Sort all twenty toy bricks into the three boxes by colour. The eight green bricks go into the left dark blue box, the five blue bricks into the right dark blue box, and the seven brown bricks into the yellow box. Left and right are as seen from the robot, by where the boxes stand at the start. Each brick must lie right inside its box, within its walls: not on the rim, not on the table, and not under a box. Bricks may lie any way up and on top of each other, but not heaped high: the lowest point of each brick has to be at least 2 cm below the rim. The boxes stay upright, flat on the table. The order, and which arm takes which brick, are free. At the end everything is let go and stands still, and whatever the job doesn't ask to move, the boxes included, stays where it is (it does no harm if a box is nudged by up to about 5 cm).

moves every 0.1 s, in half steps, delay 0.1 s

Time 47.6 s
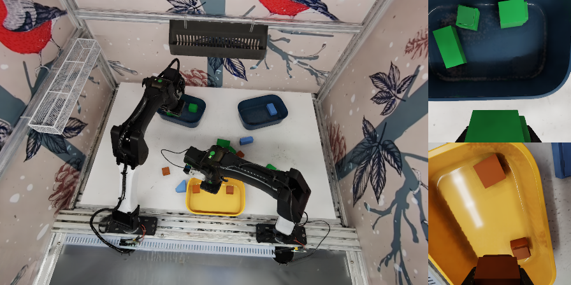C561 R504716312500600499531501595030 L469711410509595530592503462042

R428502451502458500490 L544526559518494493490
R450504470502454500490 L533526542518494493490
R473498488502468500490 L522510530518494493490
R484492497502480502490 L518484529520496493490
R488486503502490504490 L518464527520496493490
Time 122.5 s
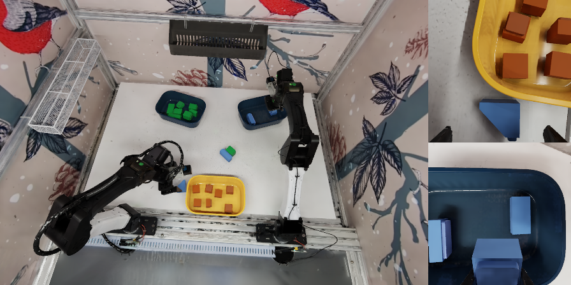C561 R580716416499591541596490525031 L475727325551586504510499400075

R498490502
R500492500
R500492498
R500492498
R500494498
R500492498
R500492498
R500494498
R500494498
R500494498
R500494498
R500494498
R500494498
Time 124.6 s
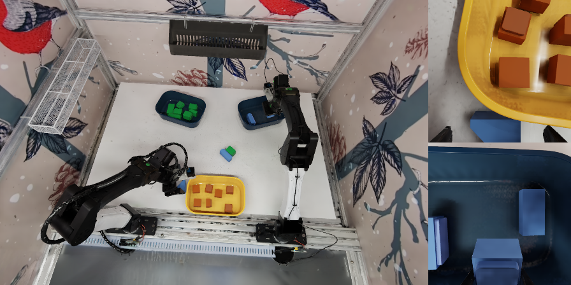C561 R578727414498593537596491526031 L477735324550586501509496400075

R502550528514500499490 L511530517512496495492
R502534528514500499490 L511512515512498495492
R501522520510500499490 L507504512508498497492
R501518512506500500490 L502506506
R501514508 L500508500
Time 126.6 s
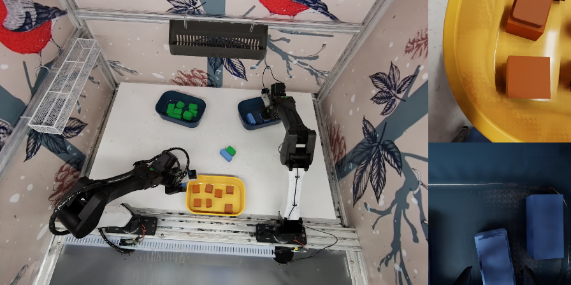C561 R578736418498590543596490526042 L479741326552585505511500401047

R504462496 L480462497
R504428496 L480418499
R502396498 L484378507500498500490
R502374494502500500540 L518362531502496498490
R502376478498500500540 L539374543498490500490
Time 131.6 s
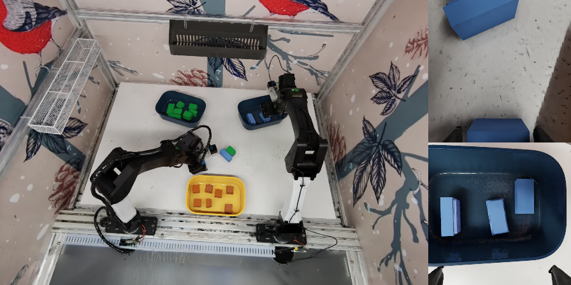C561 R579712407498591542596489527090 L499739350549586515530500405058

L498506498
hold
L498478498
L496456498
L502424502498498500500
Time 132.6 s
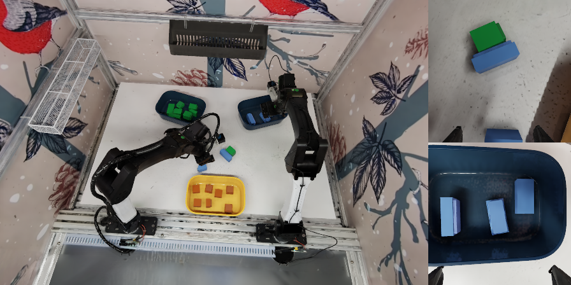C561 R579712407498591542596489527090 L513720358547586518536500407062

L586524546475452536505
L569532541477448536500
L536532525480448535500
L513530513484448533500
L484522497488460527500
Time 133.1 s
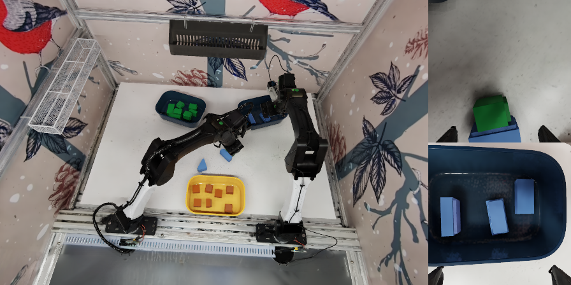C561 R579712407498591542596489527090 L534727368529594518559497419067

L471510492491474521500
L469500490495484516500
L480492495499490510500
L486490499501494508500
L488494499500496506500
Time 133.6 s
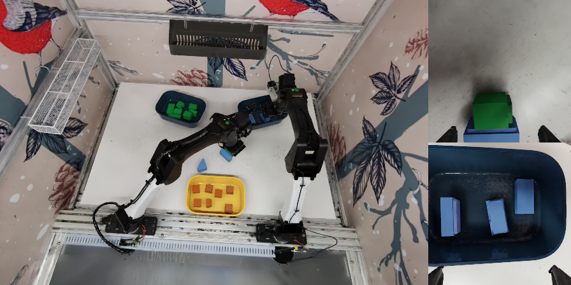C561 R579712407498591542596489527090 L532729368520597517567499426067

L492494499
L496498498
hold
hold
L500504498
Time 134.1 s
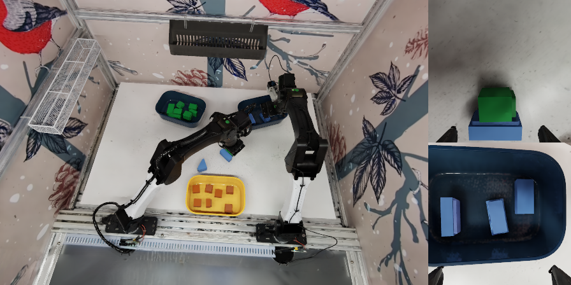C561 R579712407498591542596489527090 L531727368518597518568501427067

L500504498
L500504500
L500504500
hold
L500504500
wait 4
L503514508
L507526518
L507554518
L509570517
L509560513
L509546513
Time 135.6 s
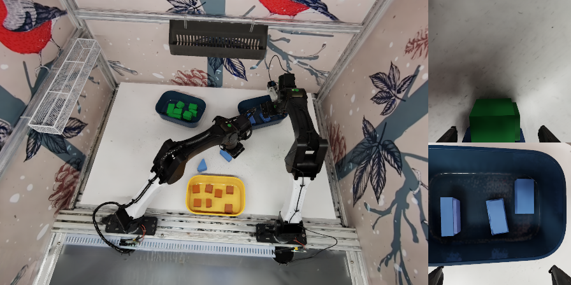C561 R579712407498591542596489527090 L531737368516598516568501427067

L509522515504500494500
L509504515504500494500
L505494514
L503494510
L501496508
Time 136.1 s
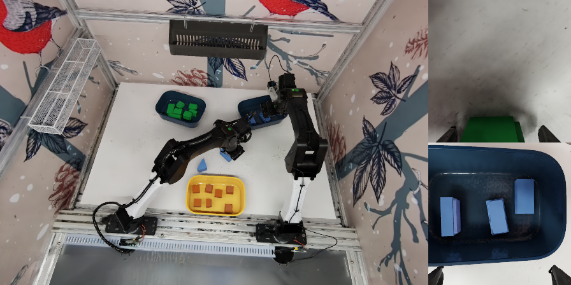C561 R579712407498591542596489527090 L532742369517597517568501427067

L499496508502500498492
L498496506502500498492
L498496504
hold
L500494500
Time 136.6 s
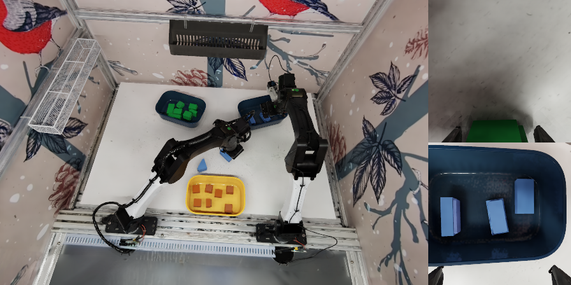C561 R579712407498591542596489527090 L532742370517597517568501427059

L500494500
L500494500500500500460
L500494500500500500460
L500494500500500500460
L500494500500500500460
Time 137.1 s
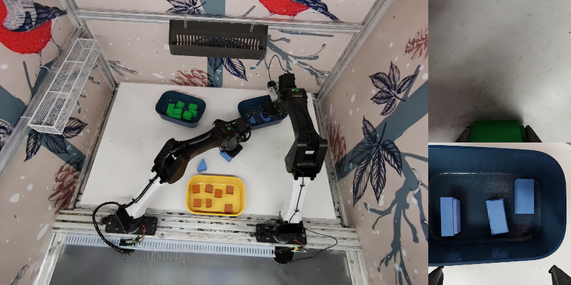C561 R579712407498591542596489527090 L532742370517597517568501427042

L500496500500500500460
L500494500
L500494500
L502468496
L504440494
L498394500504492496490
L490362505506482494490
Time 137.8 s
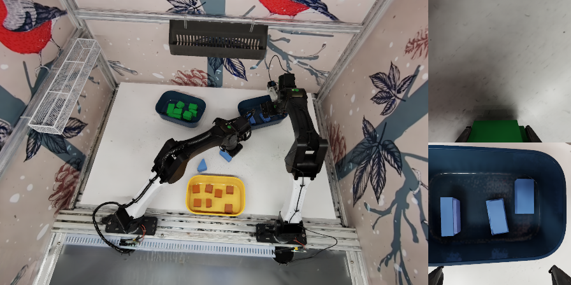C561 R579712407498591542596489527090 L533737370518597518568501427042

R491488493494496498500 L458352523508472493490
R485478487488490495500 L431344545511462491490
R464478469483486493460 L395370576513456491490
R446492448477482492460 L373396597515452489490
R416516418473478492476 L366432610517452487490
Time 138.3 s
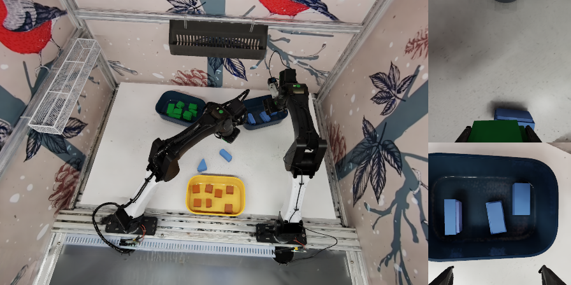C561 R577708405499592539595488530051 L521714380519595526581500441042

R397518407473476492500 L368460612517454485490
R392516397477478492500 L382474617521458482490
R394500395481480491500 L392474622523460478490
R400492399485484493500 L397468624526462476490
R403492401488486495500 L399462626528462472490
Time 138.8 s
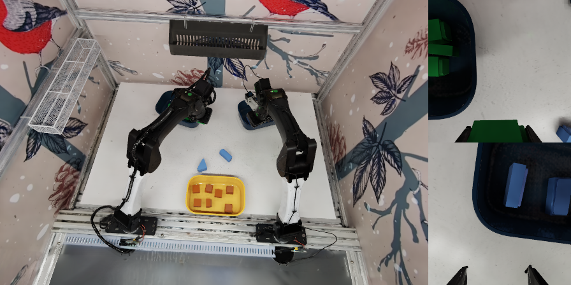C561 R555714389499597522587490548049 L492713403515592536594498467042

R404504399486488495500 L399458624528464470490
R406512396484488495500 L401456623528466468490
R408516398482488495500 L401460623526466468490
R411520400482488495500 L403464627526468468490
R428532413482488495500 L415488624526468466490
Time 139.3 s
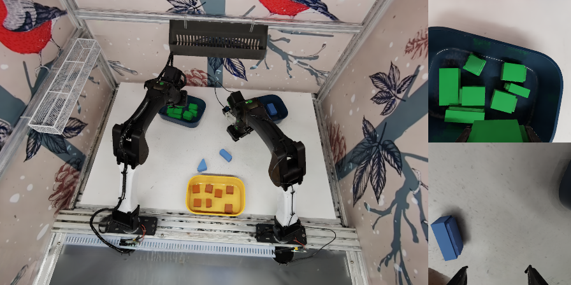C561 R533718372499599512580493559049 L466708425516584551599487491042

R442546424480488497500 L424518614522470466490
R468552444478488498500 L450536588518472467490
R485558461478486498500 L473534572520472467490
R496548474482490497500 L500516550518480473490
R498536476486492497500 L513502535517488481490
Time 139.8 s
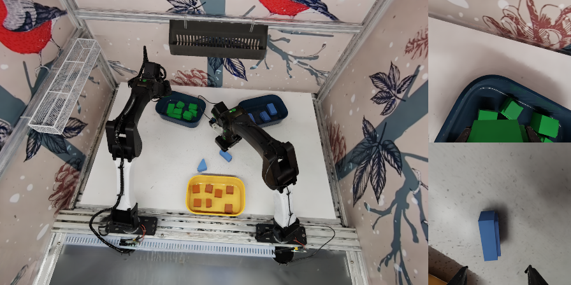C561 R525724364500600505576497565049 L450714438516579559596474509042

R500522478488494499500 L520486529515496487490
R501516480490494499500 L518484523513498491490
R503516480492496499500 L515490517509500491490
R503516482492496499500 L515492515510500493490
R503514484492496499500 L513494513508500495490
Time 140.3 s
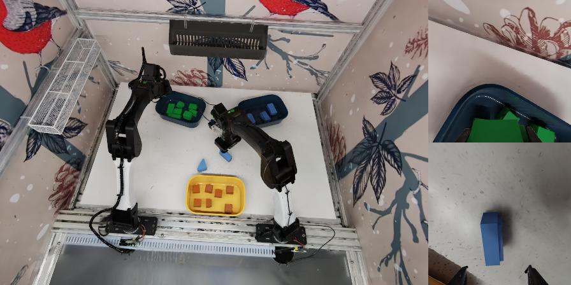C561 R525726363500600502575498567049 L451714441518575563594468511042

R501508488494498498500 L511498507
R501504492 L508498503
R501504492 L504500502
R504502494
R504500496
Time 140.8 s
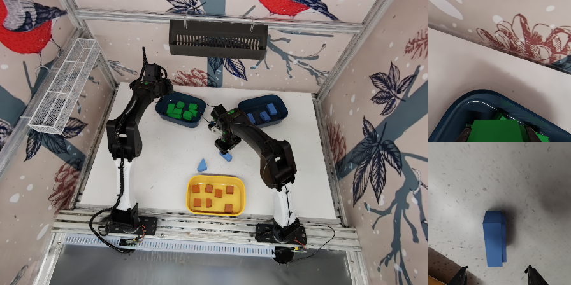C561 R525728362500600500574500567049 L453713442519573566594466510042

R504500498
hold
hold
hold
hold
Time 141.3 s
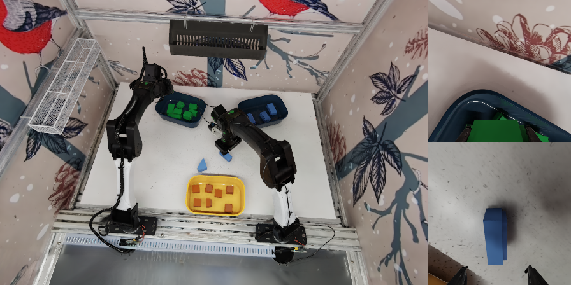C561 R525728362501600499574500567049 L453713442519573566594466510042

R498512500502496500500 L500512500
R496526500502494500500 L504522500
R494554502502492500500 L504552502
R493570509504494502500 L504574504
R491568515506496504500 L504582506
R489554517506496504500 L507578512
R485526521508498505495 L507562514
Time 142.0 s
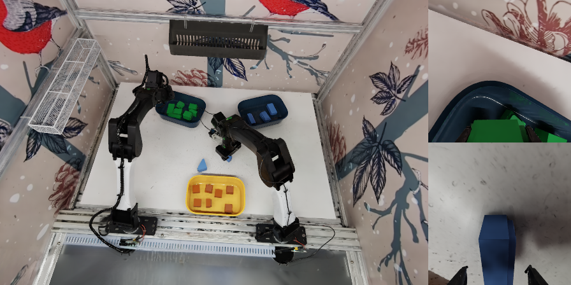C561 R527739359503600496572501569049 L453724441519575564594467511042

R485508521510498505495 L507548514
R489500515508498505493 L505526512
R493500511506498504495 L505510512
R495498508 L503506508
R494498506 L502508504
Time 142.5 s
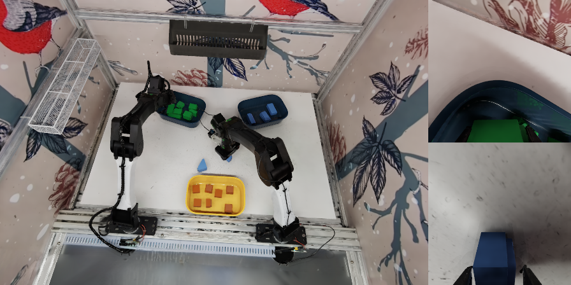C561 R526742361501600498572500570041 L453731442520573565594466510042

R496498506 L502510502
R496496504 L502512502
R496494502502500502460 L502512500
R498494502502500500460 L502512500
R498494502502500500478 L500508500
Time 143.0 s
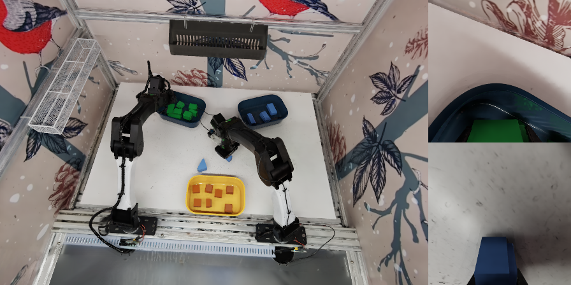C561 R525742362501600499571500570023 L454731442520573565593466510042

R498494500500500500478 L498504500
R500494500500500500478
R500496502 L498500500500500500514
R500496502 L498502500500500500512
R500496502 L498502500500500500511
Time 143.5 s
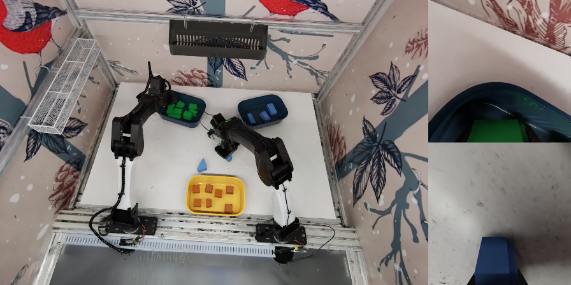C561 R525742362501600499571500570023 L454732442520573565593466510053

R500496502
R500496502
R500496502
R500472500 L496478498
R502448498 L494454498
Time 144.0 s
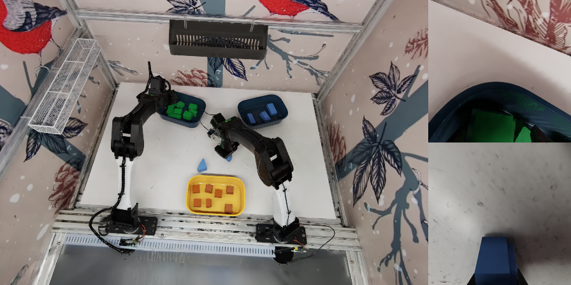C561 R525741362501600499571500570023 L454732442520573565593466510053

R508404505506506502490 L496424496
R517368509510512501490 L498392498
R543348535518520503490 L498364496504500500537
R566344557522526502490 L497350488504500500537
R600384585524530500490 L494364470502502500521
